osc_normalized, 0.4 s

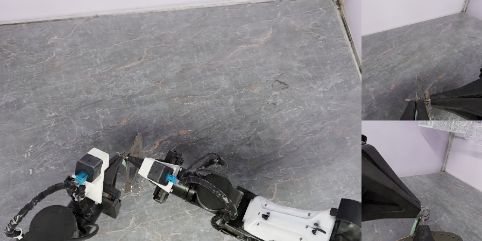R 247 87 171, 51 86 -2, 86 -50 12, 2. L 244 122 187, 80 -47 -37, -50 -86 -1, 2. Camera 127 3 741, 33 -3 -94, -11 -99 0

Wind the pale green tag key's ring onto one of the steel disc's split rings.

[0.002, 0.002, 0.005, 0.000, 0.000, 0.000, 1.00, 0.000, -0.001, -0.003, 0.000, 0.000, 0.000, 1.00]
